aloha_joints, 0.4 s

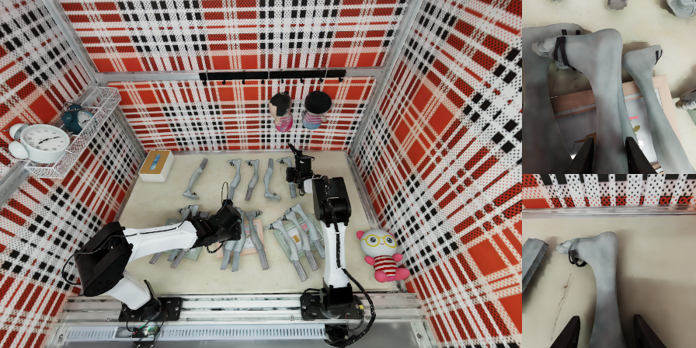R joints 5 134 85 13 -8 5, 599 -235 17, 78 19 -60, 13 -98 -14, 50. L joints -51 92 50 -17 -11 -45, 264 28 61, 47 -27 -84, -11 -96 24, 27. Camera -128 -83 876, 64 1 -77, -1 -100 -2
[-0.885, 1.610, 0.872, -0.295, -0.199, -0.789, 0.29, 0.089, 2.344, 1.476, 0.230, -0.134, 0.086, 0.53]

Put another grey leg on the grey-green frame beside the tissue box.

[-0.895, 1.625, 0.870, -0.263, -0.257, -0.803, 0.07, 0.095, 2.352, 1.485, 0.256, -0.101, 0.096, 0.52]
